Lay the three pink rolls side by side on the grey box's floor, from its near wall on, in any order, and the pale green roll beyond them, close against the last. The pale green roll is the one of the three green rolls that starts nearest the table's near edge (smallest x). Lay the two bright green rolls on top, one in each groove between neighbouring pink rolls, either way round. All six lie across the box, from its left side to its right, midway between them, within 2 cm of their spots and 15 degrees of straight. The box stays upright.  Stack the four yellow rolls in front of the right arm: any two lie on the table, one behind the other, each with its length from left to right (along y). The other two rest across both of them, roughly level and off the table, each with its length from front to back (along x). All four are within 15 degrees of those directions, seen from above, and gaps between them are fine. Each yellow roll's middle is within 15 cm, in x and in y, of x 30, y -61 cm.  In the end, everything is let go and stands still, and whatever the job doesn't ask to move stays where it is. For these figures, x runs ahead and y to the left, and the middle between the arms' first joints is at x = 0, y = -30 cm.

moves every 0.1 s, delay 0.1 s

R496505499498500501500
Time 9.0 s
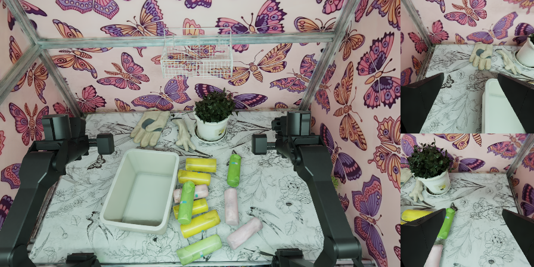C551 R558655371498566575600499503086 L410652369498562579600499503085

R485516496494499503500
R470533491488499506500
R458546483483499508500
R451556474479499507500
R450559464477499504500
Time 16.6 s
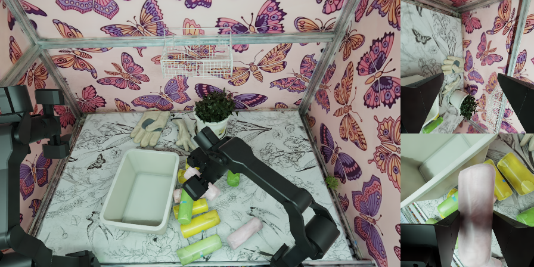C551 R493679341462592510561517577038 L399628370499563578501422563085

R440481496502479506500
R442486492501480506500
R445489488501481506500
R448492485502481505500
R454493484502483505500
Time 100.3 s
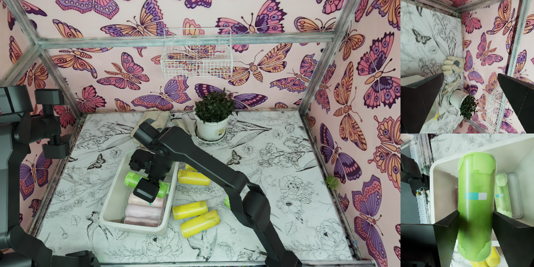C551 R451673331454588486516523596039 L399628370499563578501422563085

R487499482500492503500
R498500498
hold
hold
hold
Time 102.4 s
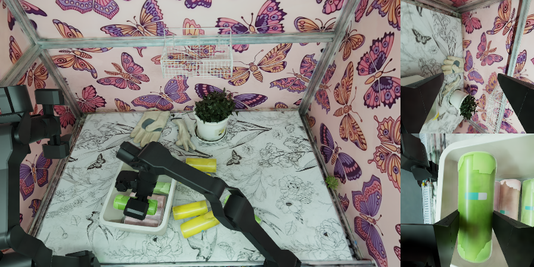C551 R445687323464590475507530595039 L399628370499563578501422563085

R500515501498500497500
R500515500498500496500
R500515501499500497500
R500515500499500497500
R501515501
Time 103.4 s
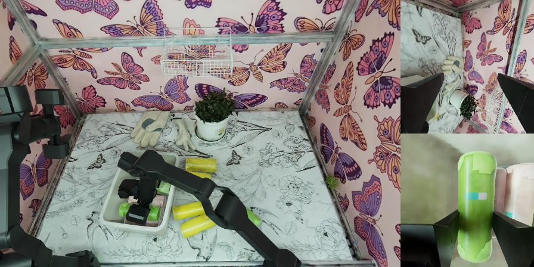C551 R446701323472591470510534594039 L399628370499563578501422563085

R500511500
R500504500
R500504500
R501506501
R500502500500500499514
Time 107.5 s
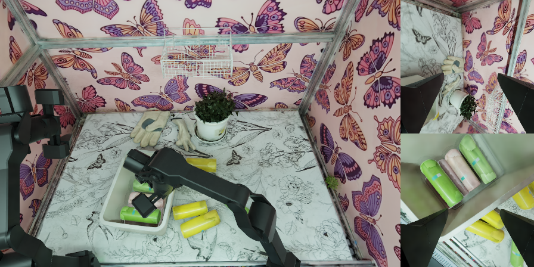C551 R468680331486598516569498572080 L399628370499563578501422563085

R551506521500500499500
R556508517
R559512512
R561515507
R560518502
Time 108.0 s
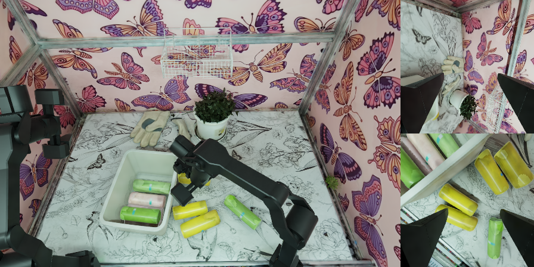C551 R499684340486598516569498572080 L399628370499563578501422563085

R558520496
R553521492
R548523488
R543524486
R537523485
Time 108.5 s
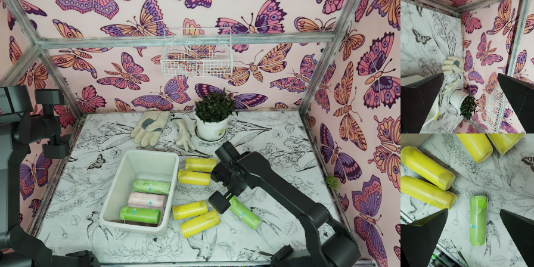C551 R523694337486598515570499572080 L399628370499563578501422563085

R531521485
R523517487
R517513490
R509508494
R504503497
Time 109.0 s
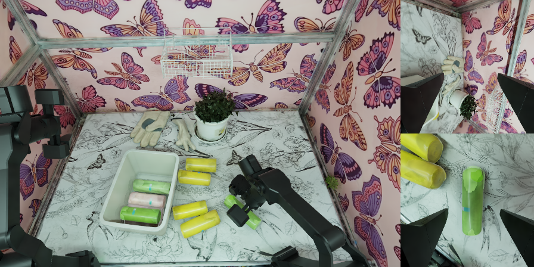C551 R535702331485598515569499572080 L399628370499563578501422563085

hold
hold
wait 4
R499506501501500500495
R498511502501500500495
R498515502500500500493
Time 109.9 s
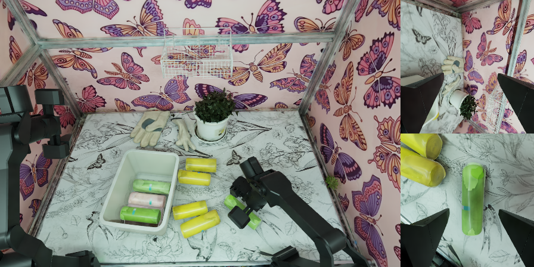C551 R536704330485598516569499572074 L399628370499563578501422563085

R498515503
R499516503
R498515502
R498515502
R499515502
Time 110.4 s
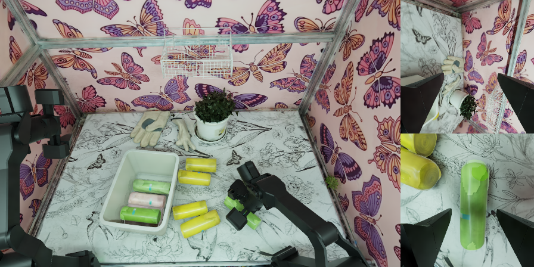C551 R534711332484598516569499573069 L399628370499563578501422563085

R499513502
R498511502
R499508501
R499505501
R500503501500501499495
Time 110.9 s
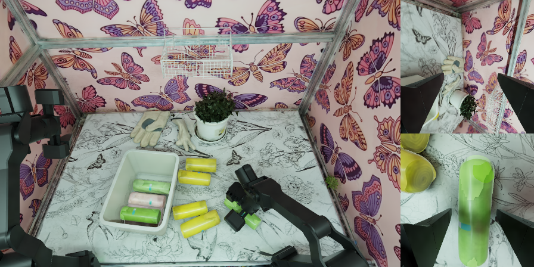C551 R534717332484598516569499573069 L399628370499563578501422563085

R500502500500501500495
R500500500500500500490
R501500500500500500490
R500499501500500500490
R500499500500500500490
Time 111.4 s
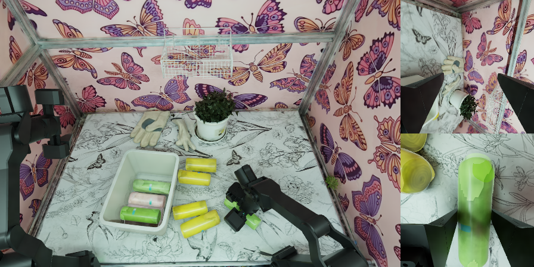C551 R534717332485598516570499572050 L399628370499563578501422563085

R500494499500499500490
R501489498500499500490
R502486498501498500490
R502486496501497501495
R503487494502495501490
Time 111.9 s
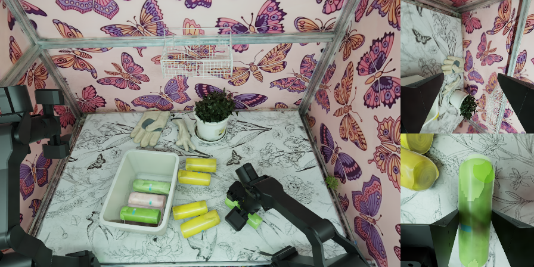C551 R534713332485598516568499573043 L399628370499563578501422563085

R504488492502494502495
R505489492502493502495
R505489491503492502495
R505490490503491502505
R504492491503491502500
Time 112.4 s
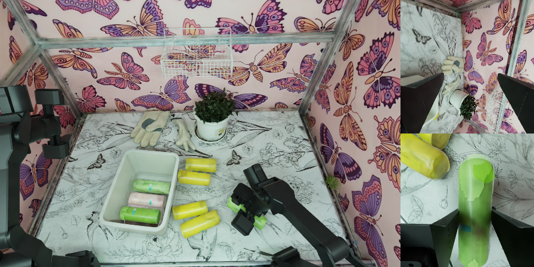C551 R537707327479596518558498582043 L399628370499563578501422563085

R502497495501495502500
R501499498
hold
hold
hold
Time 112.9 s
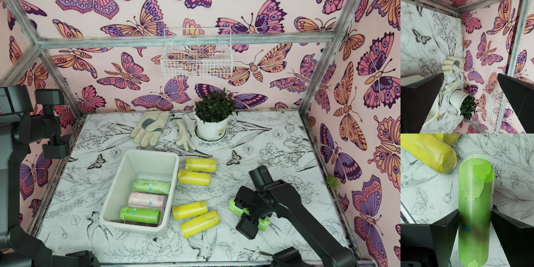C551 R537705326476595518554498584043 L399628370499563578501422563085

hold
R499499502
R496495505
R491489509501498500500
R485483514501497500500
R480479518502496500500
R475475521502495501500
R470474522502494501500
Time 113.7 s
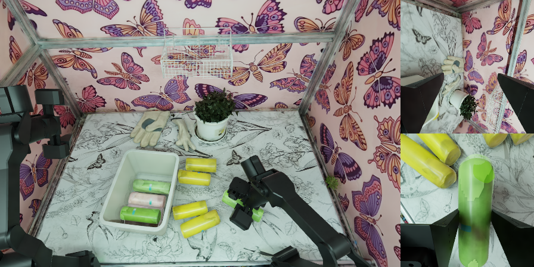C551 R530698332475595518550497586043 L399628370499563578501422563085

R465472523502494501500
R459471523503494501500
R454471522503493501500
R449472520503493502500
R445474518503492502500
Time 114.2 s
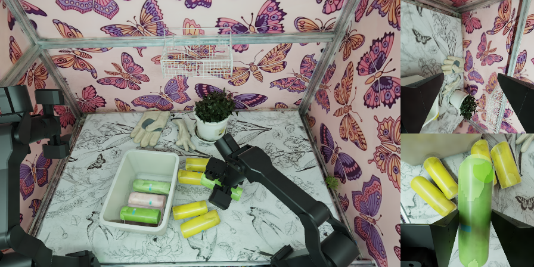C551 R510685343471594519540494591043 L399628370499563578501422563085

R442477514503492503500
R441479509502492503500
R440482504502493502500
R441485499502493502500
R442489495502493503500
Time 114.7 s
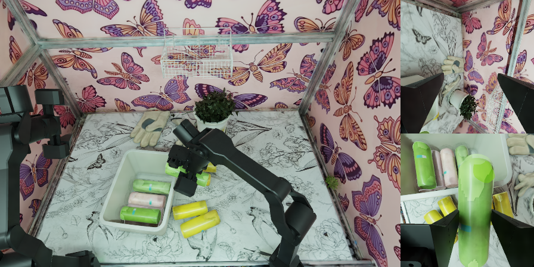C551 R480675348464592518528492596043 L399628370499563578501422563085

R445491492502493503500
R450493489502494503500
R455496486501494503500
R460497485501495502500
R467499486501496502500
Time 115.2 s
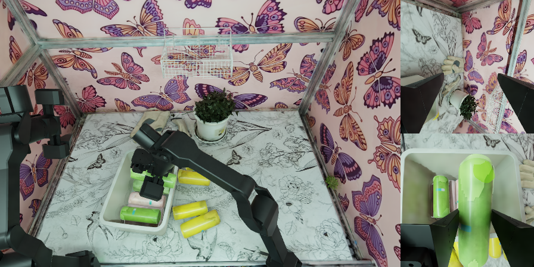C551 R455672343458589516517490598043 L399628370499563578501422563085

R474500487500496502500
R481500491500497501500
R489500495
R495500497
hold
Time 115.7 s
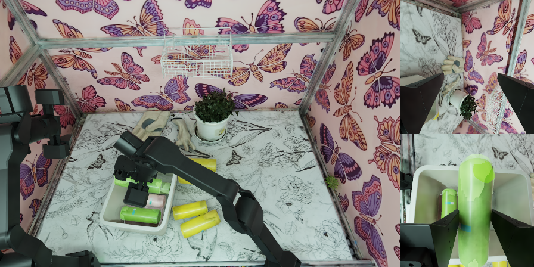C551 R445672338456588515513490599043 L399628370499563578501422563085

hold
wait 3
R500506501500500498500
R501512500499500497500
R501515500498500496500
R500516500497500496500
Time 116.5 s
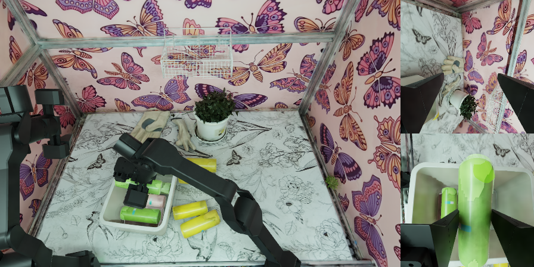C551 R445675338458590514513490599043 L399628370499563578501422563085

R499516500498500496500
R501516500498500496500
R501516499497500496500
R500516499497500496500
R500516500498500496500
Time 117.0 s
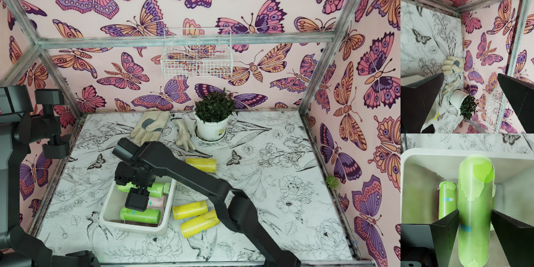C551 R445682338464593511512493599043 L399628370499563578501422563085

R500515500498499497500
R500515499498499497500
R500516500499500497500
R500515500499500497500
R500516500498500497500
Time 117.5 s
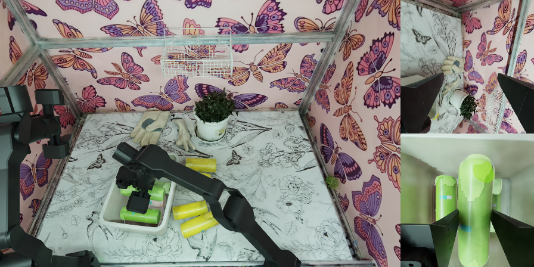C551 R446690338469595508512495599043 L399628370499563578501422563085

R500516499498500497500
R500516499498500497500
R500516500498500497500
R500517500498500497500
R500516500499500497500
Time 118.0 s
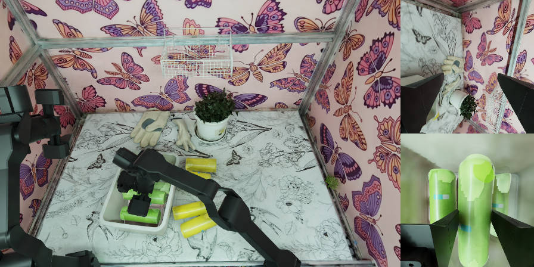C551 R446698338475597506512497599043 L399628370499563578501422563085

R500516499499499497500
R500516500499499497500
R500512500
R500509499
R500506499
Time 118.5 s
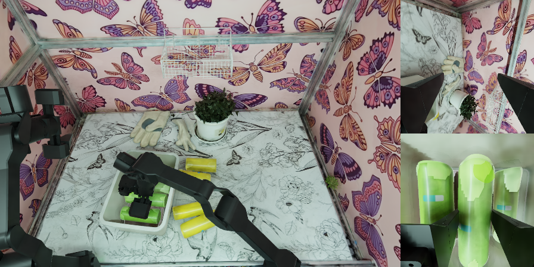C551 R446704338478597504512499599043 L399628370499563578501422563085

R501504500499500500514
R500501500499500500509
hold
R500499499500500500495
R501495498
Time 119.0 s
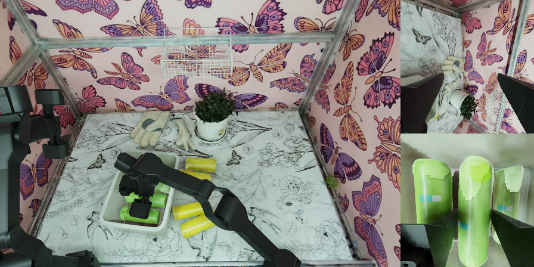C551 R446705338478597504512499599051 L399628370499563578501422563085

R502490499
R502486500
R503486499500499501500
R504487499
R506488499500498500500
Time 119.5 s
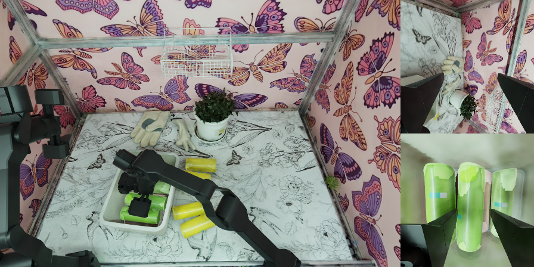C551 R447699338477597504511499599051 L399628370499563578501422563085

R506486499500497501529
R507487499500497502529
R508488498500497502517
R508489498
R509489498500497501500
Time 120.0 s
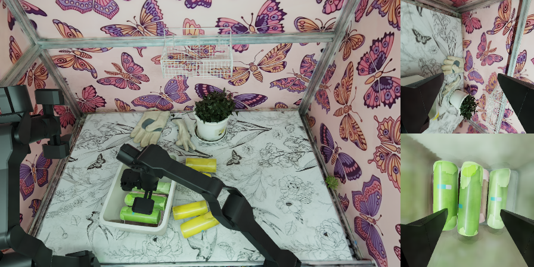C551 R450692337474597503507498600081 L399628370499563578501422563085

R510490498500496502500
R511490498499496502500
R511490498499497502500
R511491497500496503500
R512492497500495503500
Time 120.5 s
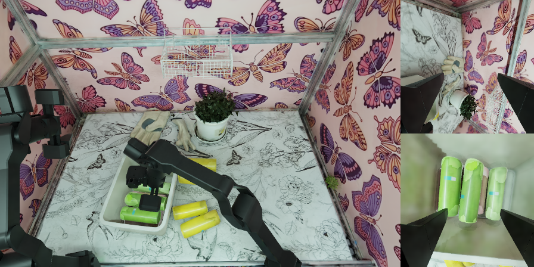C551 R455687337471596501502499600081 L399628370499563578501422563085

R511492498500494503500
R512493498500495503500
R512492498500495503500
R510495497499495503500
R508497498500496502500
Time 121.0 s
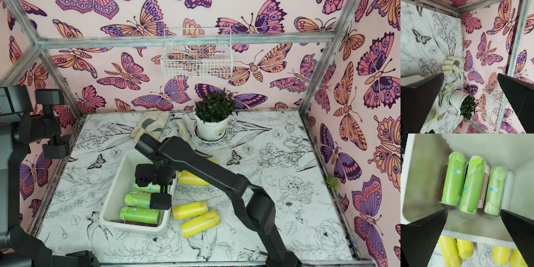C551 R461682336465594498493499600081 L399628370499563578501422563085

R506497498500497502500
R505498499500497502500
R505498499499497502500
R505498499500497501500
R504499499
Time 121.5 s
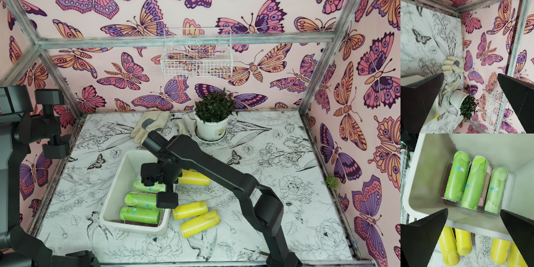C551 R464681336462592496489499599081 L399628370499563578501422563085

R504499498500498501500
R504499499499498501500
R504499498499497501500
R504499499
R504498499500498502500
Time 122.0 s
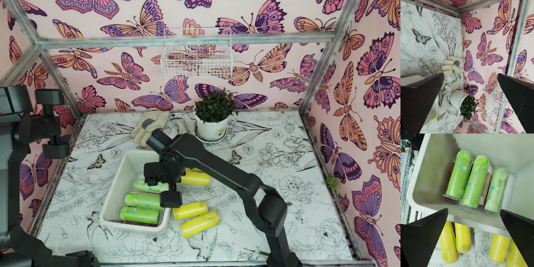C551 R465680335461592495486499599081 L399628370499563578501422563085

R504498499500498502500
R504499499500498501500
R504499499500498501500
R504499499
R502500499
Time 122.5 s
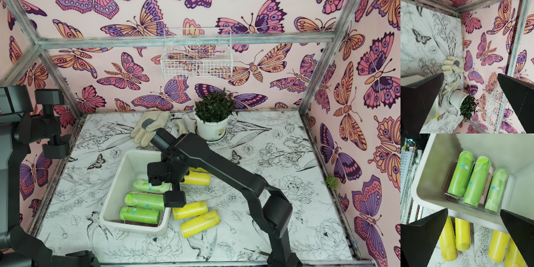C551 R467679335459591494483499599081 L399628370499563578501422563085

hold
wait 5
R507501501
R524503504
R544508505500499499500
R558512502
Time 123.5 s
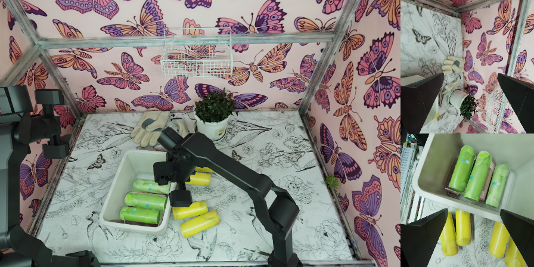C551 R474680336459591493482499598081 L399628370499563578501422563085

R560515497
R551515494
R533511494
R514505496
R503501499
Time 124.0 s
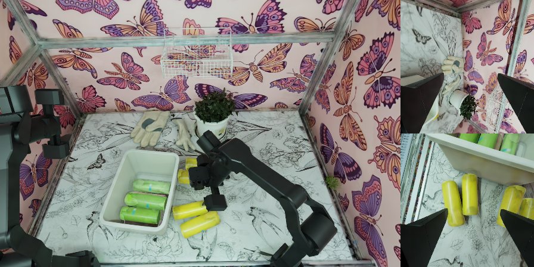C551 R497685334459591493481500598081 L399628370499563578501422563085

hold
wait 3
R499506500499500499495
R499512501499500499495
R498515502498499499490
R498515502498499500490
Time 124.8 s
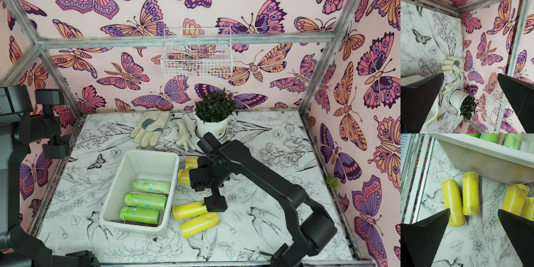C551 R497688334460591492481501598072 L399628370499563578501422563085

R498515502498500500491
R497515501498500500500
R497515500498499499500
R496515500498499499500
R496515500498499499500
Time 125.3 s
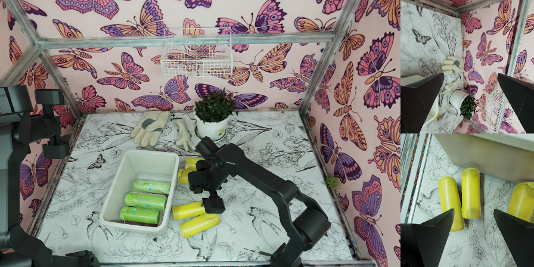C551 R496695335460591488480504598061 L399628370499563578501422563085

R496515500497500500500
R496515498
R495515498498500500500
R495515498
R495514499498499499500
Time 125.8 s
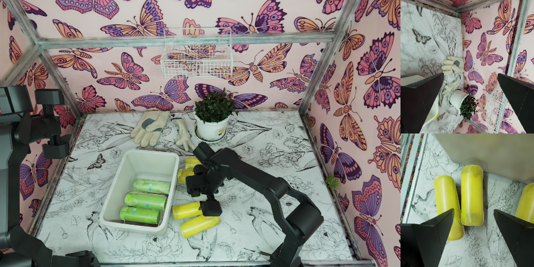C551 R493702334461591485480507598061 L399628370499563578501422563085

R495514498
R494514499
R494514498
R494514497
R494514497
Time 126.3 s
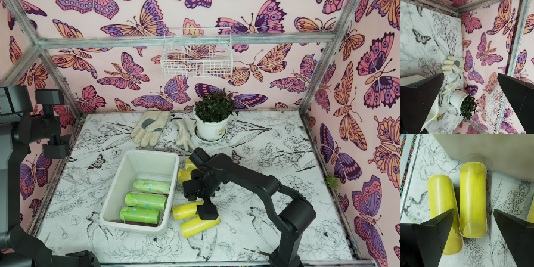C551 R491709333461591483479509597061 L399628370499563578501422563085

R494514498
R494515498
R494515497
R496510498
R499507499
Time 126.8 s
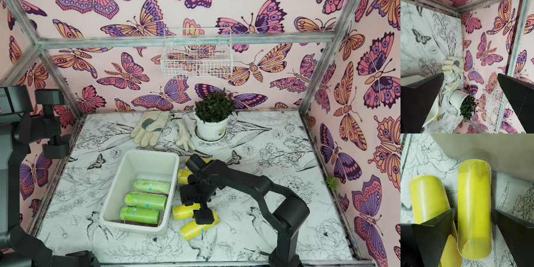C551 R488715332461591483479509597061 L399628370499563578501422563085

R499503500499500500495
R500502500499500500495
R500501500499500500490
R500500500500500500490
R501494500500500500490
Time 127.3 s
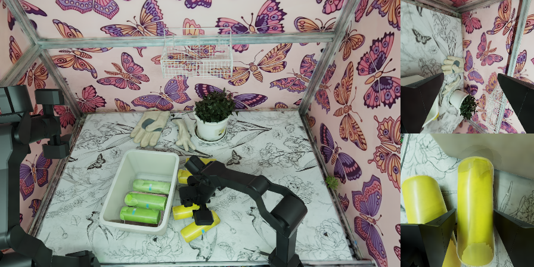C551 R488717332461591483479510597050 L399628370499563578501422563085

R501488500500500500490
R501484502500500500495
R501484502501500500490
R502486500500500500490
R504486500500500500495
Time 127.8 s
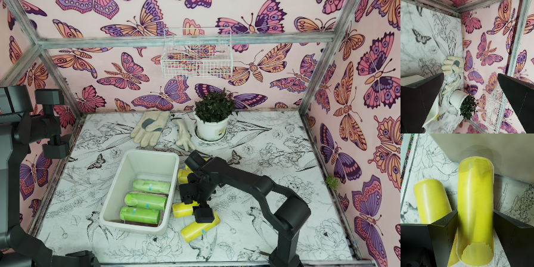C551 R488710332462591483479510597043 L399628370499563578501422563085

R505486500500500500490
R506485499500500500495
R507486498500500500495
R507486498500500501495
R506490499500500501505
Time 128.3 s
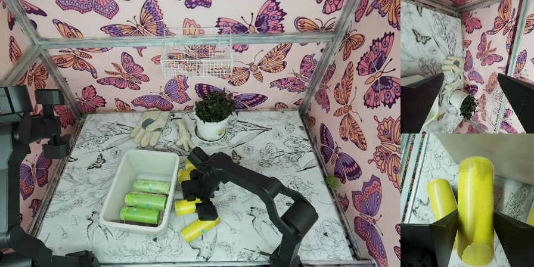C551 R491704331462591482479510597043 L399628370499563578501422563085

R504493499
R502496500
hold
hold
hold
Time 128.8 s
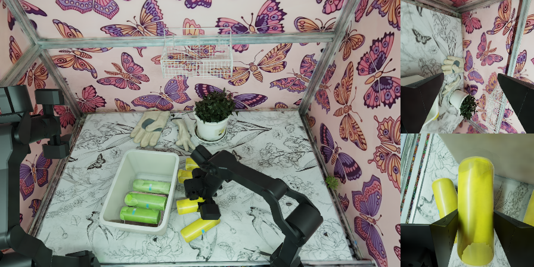C551 R493702331461591482479510597043 L399628370499563578501422563085

R503500504
R512501515501502500500
R527504528502504499500
R541506537502505498500
R553506542501505498500
R562506541501506499500
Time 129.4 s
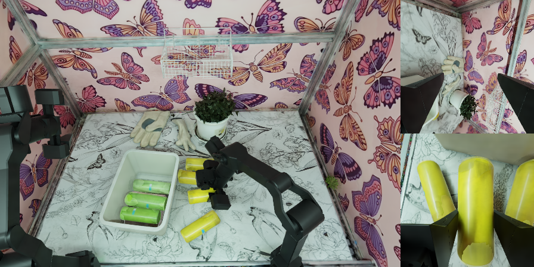C551 R504703343461591486484508598043 L399628370499563578501422563085

R568507537501506500500
R569507530502506500500
R566506522501506500500
R557505514501505500500
R545504508500504501500
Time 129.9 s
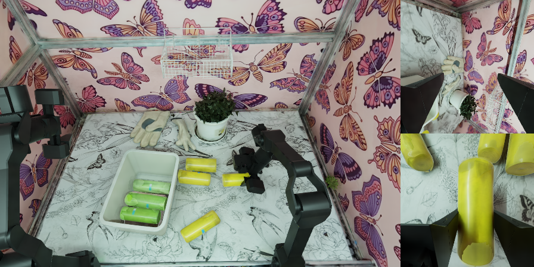C551 R539706359459591493496506600043 L399628370499563578501422563085

R528502503
R511501501
hold
hold
hold
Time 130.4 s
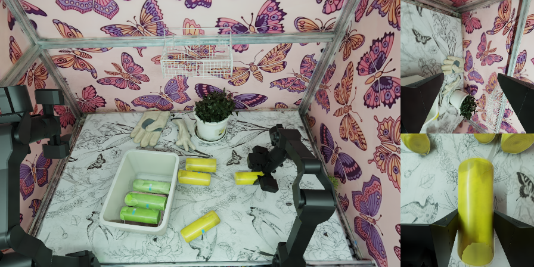C551 R546707360459591493497507600043 L399628370499563578501422563085

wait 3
R500506500
R500512500
R500515500
R500515500
R500515500
R499516500
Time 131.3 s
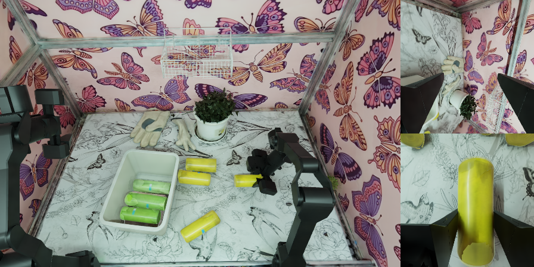C551 R546713360459591493497507600043 L399628370499563578501422563085

R499510499
R500505500
R500504501
R500503499500500500514
R500501499500500500514
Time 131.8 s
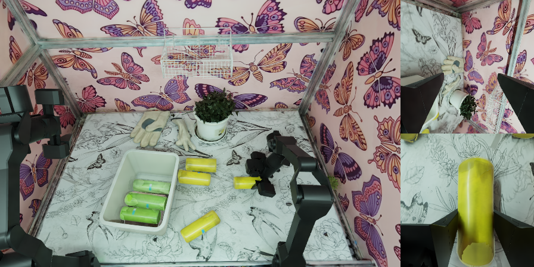C551 R546716360459591493497506600045 L399628370499563578501422563085

R500500499500500500510
hold
R499493500
R499488499500499500500
R499485500
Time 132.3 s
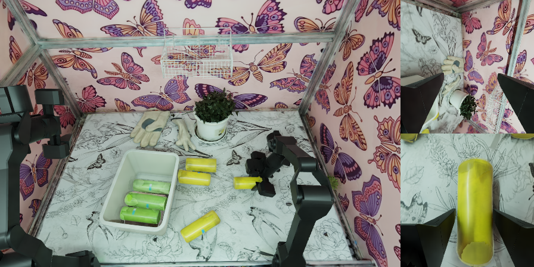C551 R546714360459591493497506600056 L399628370499563578501422563085

R498486499501497500500
R497487498501496500500
R496485497501495500500
R496486496501494500523
R495487495501493500523
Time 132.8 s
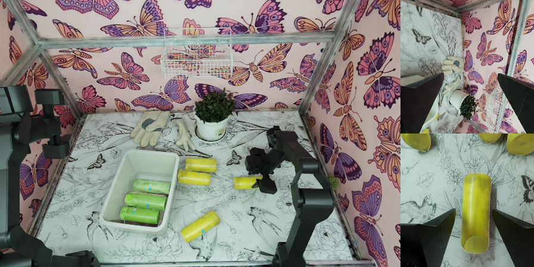C551 R545708359459591492491505599062 L399628370499563578501422563085

R495487495502493500512
R494488494502491500500
R493488493502490500500
R495492494501493500500
R497496497501497500500
